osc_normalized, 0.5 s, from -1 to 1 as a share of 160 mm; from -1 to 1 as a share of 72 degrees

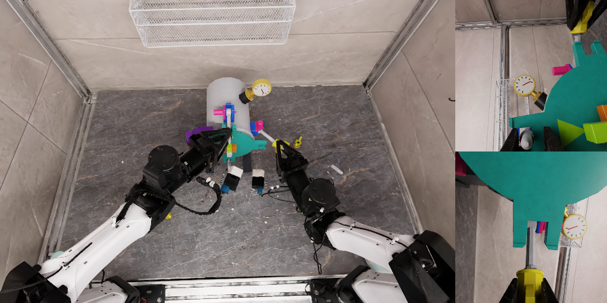R 367 -129 205, 95 31 2, -5 9 99, 21. L 357 22 288, 66 -75 -6, 0 8 -100, 20. Camera 33 30 838, 45 -2 -89, -4 -100 0

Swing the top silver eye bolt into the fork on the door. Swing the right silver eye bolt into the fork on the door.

[-0.046, 0.081, 0.019, -0.001, -0.002, 0.001, 0.57, 0.000, 0.000, 0.000, 0.000, 0.000, 0.000, 0.56]
